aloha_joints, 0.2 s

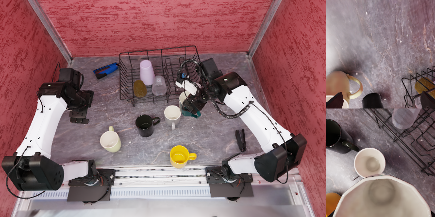R joints 27 76 77 -64 -13 -23, 257 -134 225, 29 39 -87, 80 -60 0, 83. L joints 0 72 69 -72 0 -84, 248 301 186, 27 -1 -96, 96 -11 26, 93. Camera -159 -29 889, 50 1 -87, -2 -100 -2
[-0.001, 1.250, 1.207, -1.256, 0.006, -1.467, 0.99, 0.466, 1.327, 1.337, -1.116, -0.231, -0.409, 0.88]

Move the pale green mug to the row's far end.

[-0.001, 1.250, 1.207, -1.256, 0.006, -1.467, 1.00, 0.754, 1.499, 1.457, -0.982, 0.020, 0.084, 0.70]
